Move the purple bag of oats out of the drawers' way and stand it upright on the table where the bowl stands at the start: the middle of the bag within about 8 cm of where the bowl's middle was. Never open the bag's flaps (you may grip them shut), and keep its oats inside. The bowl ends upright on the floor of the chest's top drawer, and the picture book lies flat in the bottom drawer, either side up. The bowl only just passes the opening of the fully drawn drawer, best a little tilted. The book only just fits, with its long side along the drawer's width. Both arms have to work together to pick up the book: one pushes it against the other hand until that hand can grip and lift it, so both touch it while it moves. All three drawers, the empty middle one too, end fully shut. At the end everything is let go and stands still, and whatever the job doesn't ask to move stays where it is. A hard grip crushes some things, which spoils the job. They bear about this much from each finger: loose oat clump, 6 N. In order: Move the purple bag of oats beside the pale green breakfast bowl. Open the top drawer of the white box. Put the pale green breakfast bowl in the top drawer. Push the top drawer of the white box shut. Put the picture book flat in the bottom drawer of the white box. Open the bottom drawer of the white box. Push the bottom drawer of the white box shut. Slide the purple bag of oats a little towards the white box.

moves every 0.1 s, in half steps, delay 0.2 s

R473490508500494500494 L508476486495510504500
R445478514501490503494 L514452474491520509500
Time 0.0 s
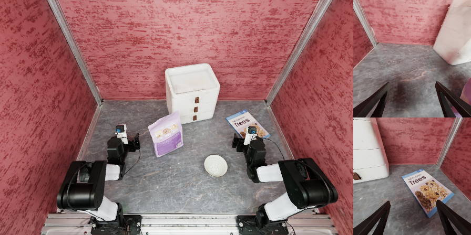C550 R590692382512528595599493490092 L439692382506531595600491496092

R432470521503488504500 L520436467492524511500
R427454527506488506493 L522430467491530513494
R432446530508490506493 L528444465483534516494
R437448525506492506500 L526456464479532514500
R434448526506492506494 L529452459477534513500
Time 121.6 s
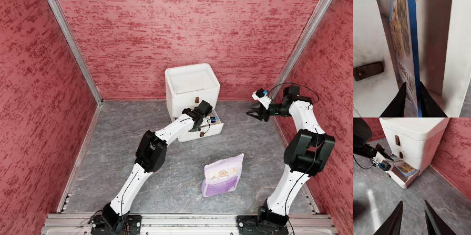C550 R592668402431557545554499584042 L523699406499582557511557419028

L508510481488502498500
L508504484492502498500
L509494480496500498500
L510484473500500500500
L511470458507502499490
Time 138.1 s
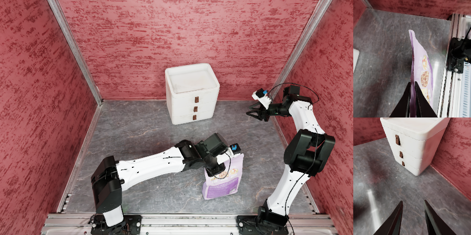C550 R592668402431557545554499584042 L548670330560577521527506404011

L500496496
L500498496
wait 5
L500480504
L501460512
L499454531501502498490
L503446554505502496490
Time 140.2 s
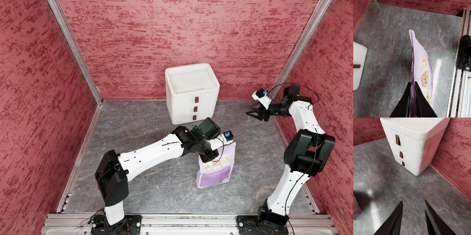C550 R592668402431557545554499584042 L542670344556580521529505404011

L523490533511504488490
L522496532510504490490
L521502534510504490490
L519506533509504491490
L516504529509504491490
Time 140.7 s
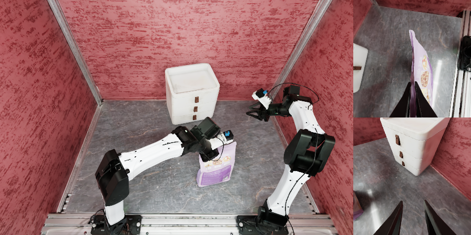C550 R592668402431557545554499584042 L543670345557579522528506404011

L515502528510504494490
L512502524509504496490
L512502524508504498490
L512502524508502498490
L512502524509502496490
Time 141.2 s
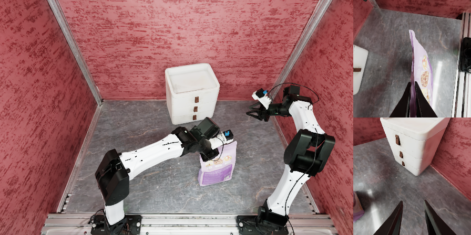C550 R592668402431557545554499584042 L544670345559578522528506404011

L510502524506502497490
L508502523506502497490
L507502517
L507502513
L505502507
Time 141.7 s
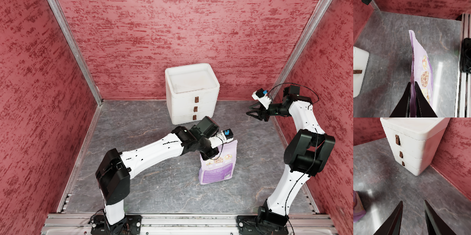C550 R592668402431557545554499584042 L545670347561576522526507404011

L502502505
L502502505
L500502504
L500502504
L501502503502498501540
L501502503500498500540
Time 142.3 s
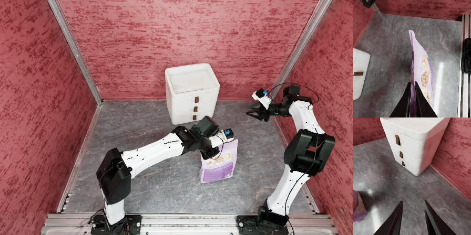C550 R592668402431557545554499584042 L546670348561576523526508404011

L496504500498498504538
L487502491495498504511
L486502488494500506505
L486502488494500506500
L488500489495500504500
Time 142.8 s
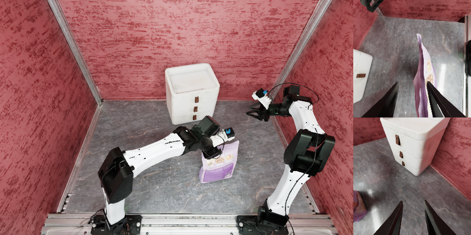C550 R592668402431557545554499584042 L547670350563574525526511404059

L491498491
L482470491
L471446487
L456424485
L448412483
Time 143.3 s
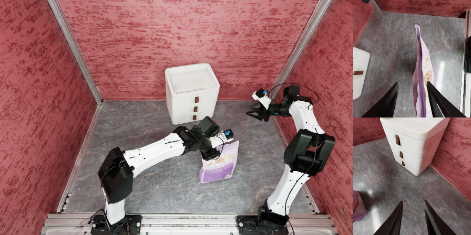C550 R592668402431557545554499584042 L545672349559577523526509404059

L435424481502502496506
L433448478498504499506
L436472475
L445490475496506503505
L455504474494506503505
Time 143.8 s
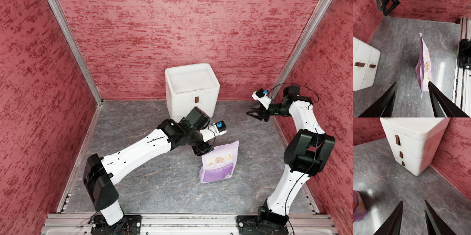C550 R592668402431557545554499584042 L534656348561575527529511405064

L463512476494506503500
L470510480495506502500
L474510481496506503500
L478506482497506501500
L480506483497506501500
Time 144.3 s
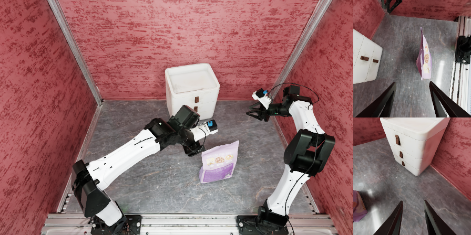C550 R592668402431557545554499584042 L526654346560575526529510405069

L481508485496504500500
L481508485496504500500
L487510486496504500500
L492510485496506500500
L496512486496506500500
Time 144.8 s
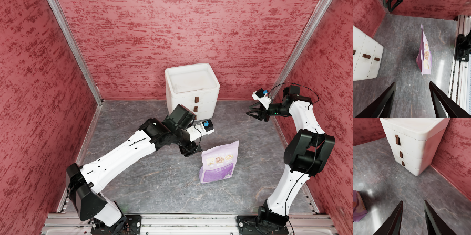C550 R592668402431557545554499584042 L523653345560575527529511405069

L498512487496506500500
L497512489
L498512487
L498508490
L501502494
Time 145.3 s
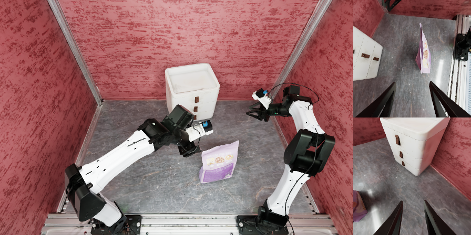C550 R592668402431557545554499584042 L522653345560576525528510404069

hold
hold
hold
hold
hold
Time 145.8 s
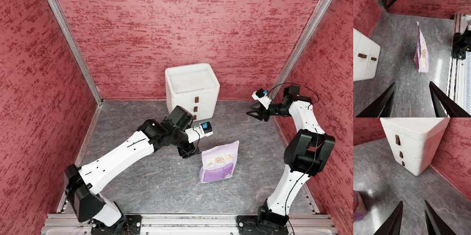C550 R592668402431557545554499584042 L522654343561576523526508404069

hold
hold
hold
hold
hold
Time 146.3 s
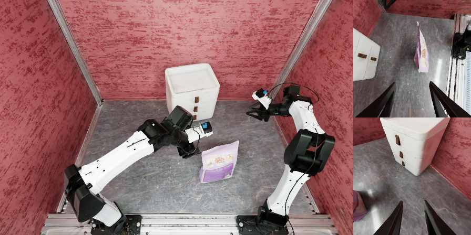C550 R592668402431557545554499584042 L522654343561576523526508404069

hold
hold
hold
hold
hold
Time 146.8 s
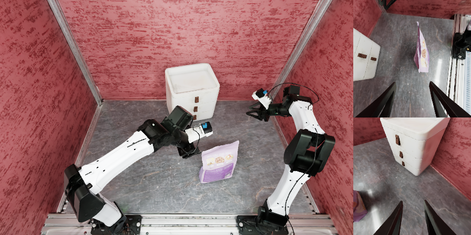C550 R592668402431557545554499584042 L522654343561576523526508404069

done
